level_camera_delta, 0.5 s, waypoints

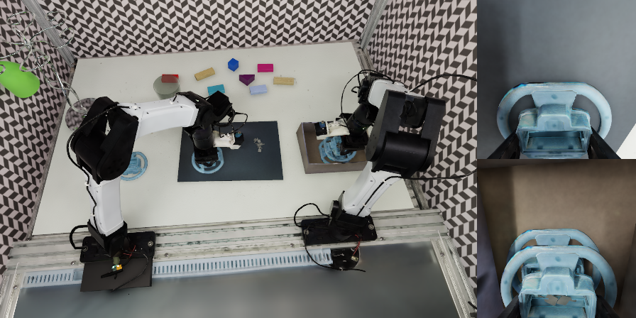R 303 791 461, -15 99 -2, -5 1 100, 59. L -113 812 435, 0 100 0, 16 0 -99, 59. Camera 836, -2 89 46, 100 2 0

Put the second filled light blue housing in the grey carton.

R496505494499499502494 L500500500500500500493
